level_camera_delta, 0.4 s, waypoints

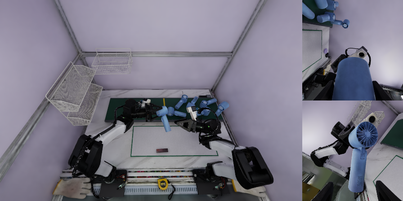R 161 641 353, -98 -9 15, 1 82 57, 66. L 57 620 418, 98 9 17, 6 -99 15, 52. Camera 894, 1 78 63, 100 -1 0

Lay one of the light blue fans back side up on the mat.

R492498491483485500499 L502488483508516487487
